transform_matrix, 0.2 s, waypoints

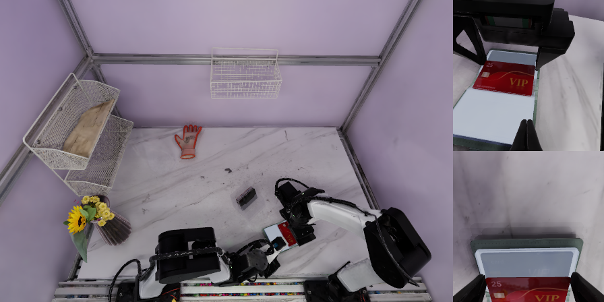R 203 -205 24, 4 -13 -99, -93 -36 0, 85. L 127 -130 22, 44 -79 -43, -87 -49 1, 0. Camera -114 67 889, 63 -2 -78, -1 -100 1
right matrix: 0.354 -0.934 0.044 0.203 -0.926 -0.357 -0.127 -0.205 0.135 0.004 -0.991 0.024; gripper: 0.085
left matrix: 0.221 -0.870 0.440 0.127 -0.370 -0.492 -0.788 -0.130 0.902 0.011 -0.431 0.022; gripper: 0.000

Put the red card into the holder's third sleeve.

right matrix: 0.356 -0.934 0.044 0.201 -0.925 -0.358 -0.126 -0.202 0.133 0.004 -0.991 0.025; gripper: 0.079
left matrix: 0.228 -0.872 0.434 0.126 -0.410 -0.490 -0.769 -0.125 0.883 -0.003 -0.469 0.012
